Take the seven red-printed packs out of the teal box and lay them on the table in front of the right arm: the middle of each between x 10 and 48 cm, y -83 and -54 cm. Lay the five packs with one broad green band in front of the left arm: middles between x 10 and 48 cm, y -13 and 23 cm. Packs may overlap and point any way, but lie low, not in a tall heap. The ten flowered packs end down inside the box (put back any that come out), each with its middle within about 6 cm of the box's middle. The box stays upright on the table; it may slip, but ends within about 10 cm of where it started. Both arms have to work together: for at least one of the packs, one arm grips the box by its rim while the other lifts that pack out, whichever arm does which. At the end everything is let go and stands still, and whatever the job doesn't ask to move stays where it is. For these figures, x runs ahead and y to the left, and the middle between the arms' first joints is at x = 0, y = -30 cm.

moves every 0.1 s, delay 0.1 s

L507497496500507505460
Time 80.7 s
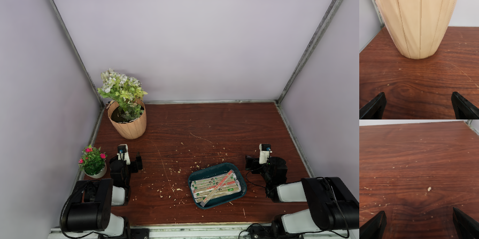C553 R594717360498550586600503501087 L436711355490537592599500511087

L513495492500513509460
L520492488501519513463
L523492485501522515482
L524495484500524517491
L525497483499524518500
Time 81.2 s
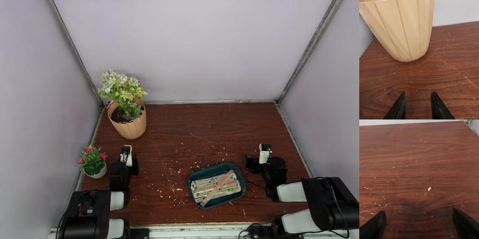C553 R594717360498550586600503501087 L441708353500535594599511496031

L525499483498525518500
L526501482497525518500
L526503481496525517500
L526503481496525517500
L527502481497525517500
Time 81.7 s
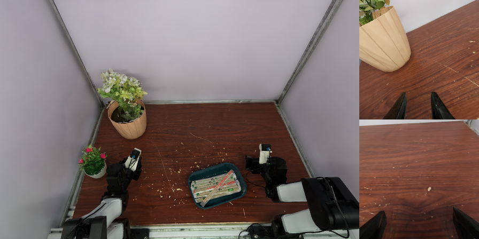C553 R594717360498550586600503501087 L449704348518536591590531470031

L527499483498525517500
L527497484499526517500
L527495484499526517500
L528496483499526517500
L528496482499526517500
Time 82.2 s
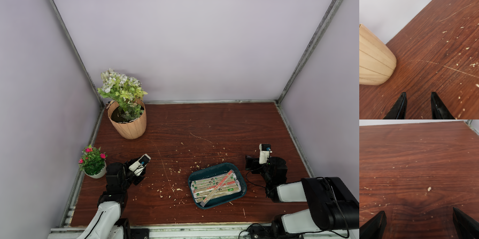C553 R594717360498550586600503501087 L456703343534544583571547447031

L527497481499526517500
L526496481499526516500
L526496481499526516500
L526495481500526516500
L525495480500526516500
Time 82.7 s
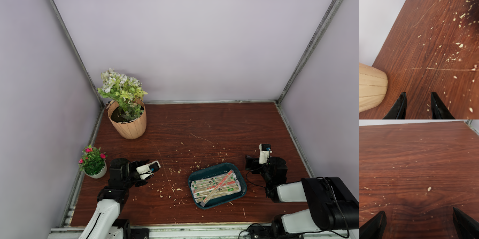C553 R594717360498550586600503501087 L465701338546553571541558429031

L524496480500525516500
R498488498494504503460 L523497480500525516500
R496475497487509506460 L523498480499524516500
R491463495483513508461 L520499481499523516500
R486467489478516509481 L519499481499522517500
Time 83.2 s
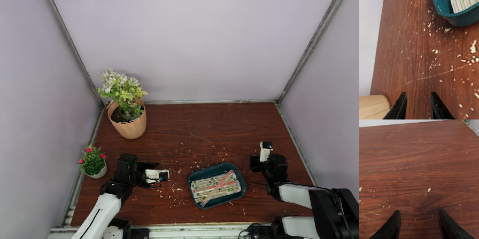C553 R593709361499552585600506497043 L476698333555563555505563422031

R482494473469517509490 L518499482500522517500
R481511462464519508500 L518499482500522517500
R480513459466520507500 L516500482500522517500
R480509461469521507500 L516500482500521517500
R479508462471522507500 L515500482500521518500
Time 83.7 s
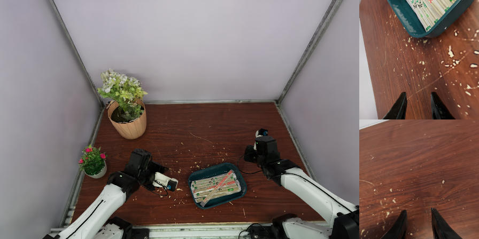C553 R581699357502573569597515481029 L485697327555574538470560426031

R479507463472522506500 L515500482500521518500
R477507464473522506500 L515500483500521518500
R477506464474522506500 L514501483500521517500
R476505464474521506500 L513501482499521517500
R473504464474520507500 L513501482499521518500
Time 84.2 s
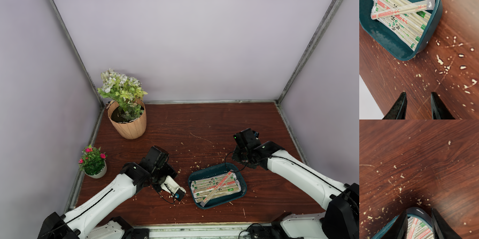C553 R568700348506591542589514457029 L494697322547585524439551439031

R473503466476519506500 L512501483499520517500
R476502468478517506500 L509501484500518515500
R481502470480515504500 L505502486499515513500
R490501477485511502500 L500502490499510510500
R492500480487508501500 L500501492499508509500
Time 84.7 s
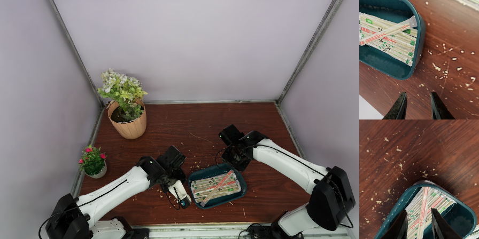C553 R557701340503598519578510438029 L501697318537592515419539456031

R493500481489507501500 L500500492499508508500
R492499483489506501500 L502499491499508507500
R492500485490505500500 L502500492498507506500
R493500486491504500500 L501500492498506506500
R493500486491504500500 L501500493498506506500
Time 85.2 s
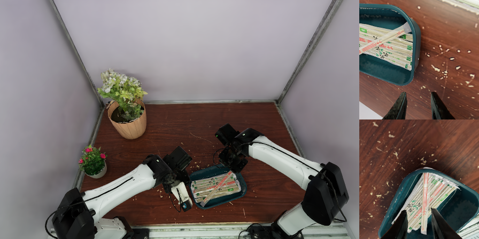C553 R554701336500600510572507431029 L503697316532594512413534463031

R494499486491504500500 L501499492499506506500
R495499488492503499500 L500499493499506505500
R497499489493502498500 L499500494498504504500
R500499490494501498500 L497500495498503504500
R502499491495501498500 L497500496498502503500
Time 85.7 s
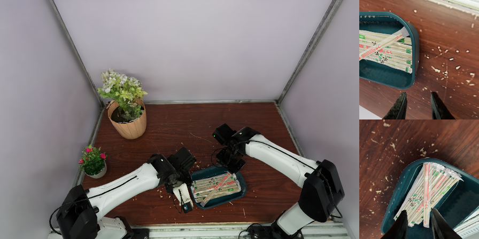C553 R551701335498600504570505428029 L505697315529595511410531468031

R503499492496500497500 L497499496498502503500
R503499492496500497500 L498499496498501502500
R503499493496500497500 L498500496
R503499494497500497500 L499501496
R502500495 L499501497
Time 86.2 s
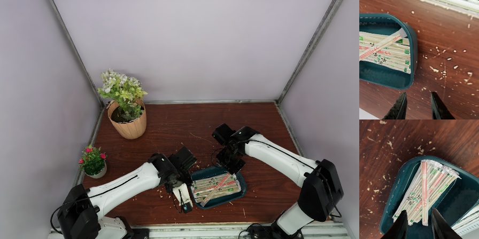C553 R551701334499600502569502428029 L504697315527596509410529468031

R501500497
hold
hold
hold
hold
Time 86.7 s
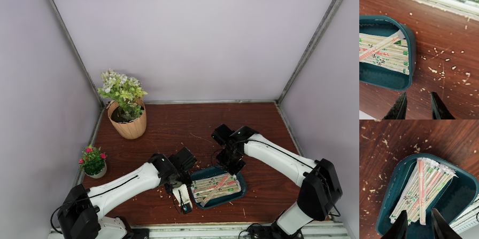C553 R551701332500600500569500428029 L504697314526596509409528469031

R502509502502500498500 L506506503
R505518503504499497500 L511513505
R506527504505499495500 L515518507
R508532504506498494500 L517519508
R506529507507498494500 L516519508
R505526508508498495500 L513518506
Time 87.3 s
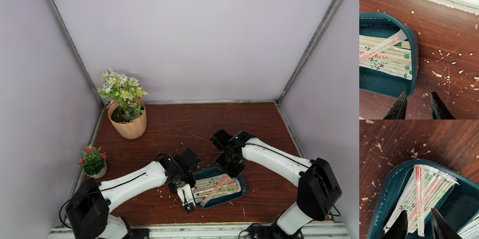C553 R553708332505600503570499429029 L508702316525596508409526469031

R505522508507499496500 L510517504
R504516506506499497500 L505514502
R504513506505499498500 L502513501
R503512505504499498500 L501513500
R504514503503499497500 L500514500
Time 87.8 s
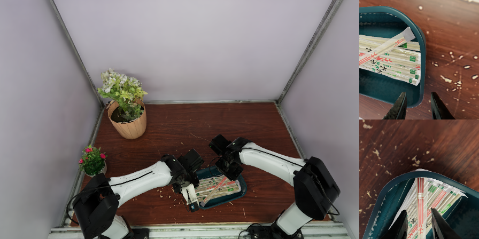C553 R554714334508599509571500430029 L511706318527596509409529470031

R505514502503499497500 L500515499
R505515501503499497500 L500515499
R505514501503499497500 L500515499
R504510502503499497500 L499512500
R503508502502499498500 L499509499
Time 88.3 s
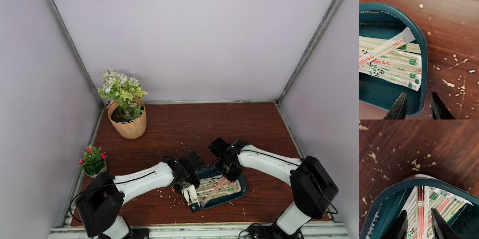C553 R555717334510599511571501430029 L512709318527596509409529470031

R503505501 L498507499500499501470
R504505500 L497507499500499501470
R505505499 L497507499499499501488
R505505499 L497506499
R504504499 L497505499
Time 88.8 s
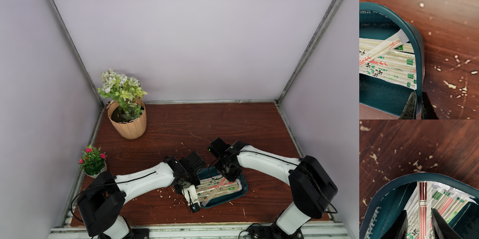C553 R555718335511599513572501430029 L513710318527596509409529470005

R502502500 L497505499
L497505499
L497505499
L497505499
L497505498
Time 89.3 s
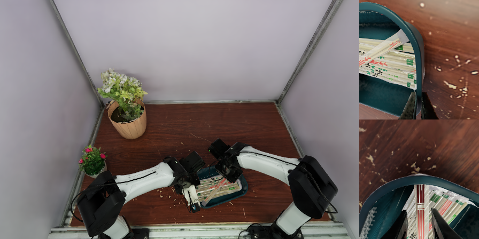C553 R556719334512598513572501430029 L513710318528596509409529470005

L497505498
L496505498
L496505498
L496505498
R500502500500501500487 L496505498
R500504500500501500487 L496505498
R500507500500500500493 L496505498
R500508501 L496505498
R499509501 L496505498
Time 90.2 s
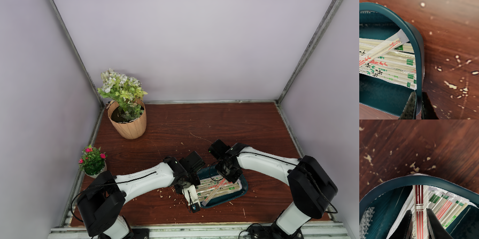C553 R556720334512598513572501431017 L513710318528596509409529470005

R499510501 L496505498
R499510501 L496505498
R500510500 L496505498
R500509500 L496505498
R500509500 L496505498
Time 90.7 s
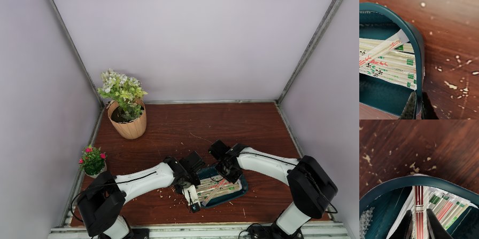C553 R556720334512598514572501431016 L513710318528596509409529470005

R500509500 L496505498
R500509500 L496505498
R500509500 L496505498
R500509500 L496505498
R500509500499501499484 L496505498
R500509500499501499484 L496505498
R501509498498501499492 L496505498
R501509498498501499492 L496505498
R501509498498501499492 L496505498
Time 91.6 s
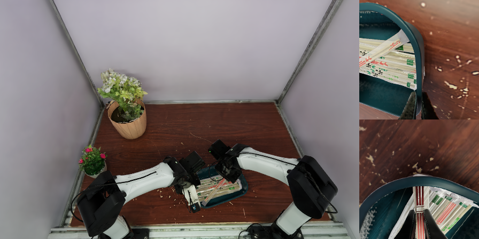C553 R555720335511598515572502431009 L513710318528596509409529470005

R501509498 L496505498
R501509498 L496504498
R501509498 L496505498
R502509498 L496505498
R502509498 L496505498
R502509497 L496505498
R502509497 L496504498
R502509497 L496505498
R502495497 L496505498
R502482497 L496505498
R501469498 L496505498
R500457500 L496505498
R499451500 L496505498
R501448498 L496505498
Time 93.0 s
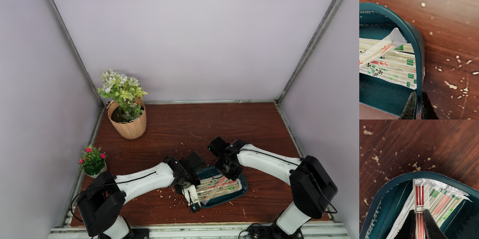C553 R555714335513598513572499431009 L513710318528596509409529470005

R508460499501492501492 L496505498
R513474501500484500492 L496505498
R518486503500477500492 L496505498
R519491505499474500492 L496505498
R517493506500471501492 L496505498
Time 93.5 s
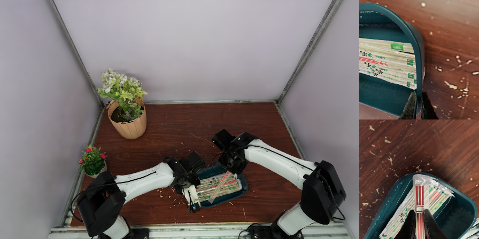C553 R558705337511598514581499441009 L513710318528596509409529470005

R512492509501469502492 L495505498
R510491511502468504492 L496505498
R509491511502468504492 L496505498
R509492511502468504492 L496505498
R508492511502468504492 L496505498
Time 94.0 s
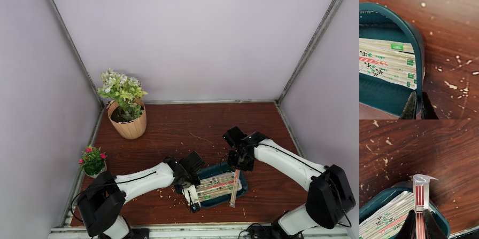C553 R566706339508599514596496471009 L513710318528596509409529470005

R507492512502468505492 L496505498
R507491512502467505492 L496505498
R507491512503467505492 L496505498
R507491512503467505492 L496505498
R507491511503467505492 L496505498
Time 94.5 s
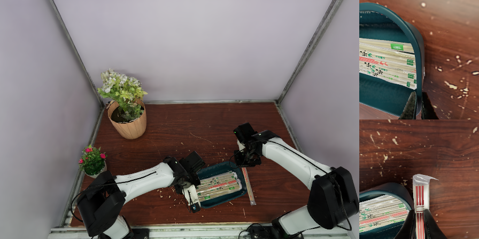C553 R571706343502599513600497507009 L513710318528596509409530470005

R507491512503467505492 L495505498
R506491512504467505492 L496505498
R506491512504467506492 L496505498
R506491513503467506492 L495505498499499502524
R506492514503467505492 L496505498499499502524
